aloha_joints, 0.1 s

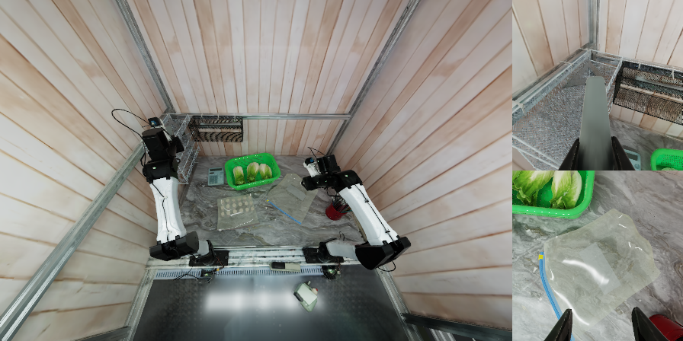R joints 16 73 84 -66 -1 -4, 299 -218 266, 53 19 -83, 34 -94 0, 54. L joints 17 82 108 -39 -4 -3, 392 433 482, 91 35 -22, 36 -93 3, 25. Camera -128 64 886, 63 -2 -77, -2 -100 0
[0.291, 1.423, 1.884, -0.685, -0.072, -0.050, 0.27, 0.274, 1.280, 1.465, -1.155, -0.026, -0.070, 0.58]

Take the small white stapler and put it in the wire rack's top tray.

[0.416, 1.563, 2.035, -0.748, 0.088, 0.004, 0.20, 0.273, 1.280, 1.465, -1.155, -0.026, -0.070, 0.59]
